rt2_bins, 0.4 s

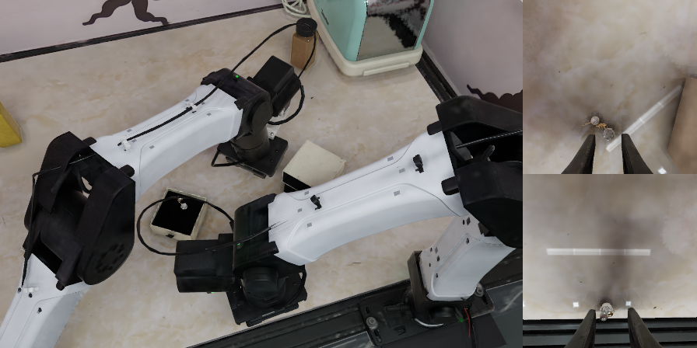R 69 -68 21, -1 -4 -100, 4 -100 4, 30. L 316 -128 24, 18 -16 -97, -71 -71 -2, 27. Camera -107 -4 700, 50 -16 -85, -29 -96 0

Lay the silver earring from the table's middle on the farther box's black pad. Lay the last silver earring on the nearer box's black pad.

0 128 128 127 129 128 127 173 127 128 127 129 128 129 179
